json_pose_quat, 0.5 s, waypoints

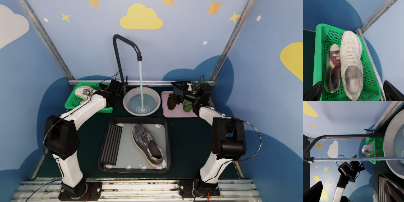R 466 -184 261, 47 88 0, -2 1 -100, 96. L 471 280 216, 55 74 -38, 77 -27 58, 93. Camera -59 -40 794, 63 -3 -77, -2 -100 2
{"right": {"position": [0.466, -0.184, 0.261], "rotation": [0.687, -0.686, 0.179, -0.163], "gripper": 0.096}, "left": {"position": [0.471, 0.280, 0.216], "rotation": [0.070, -0.574, -0.599, -0.554], "gripper": 0.093}}

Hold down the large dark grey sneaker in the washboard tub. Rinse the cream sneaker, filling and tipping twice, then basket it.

{"done": true}
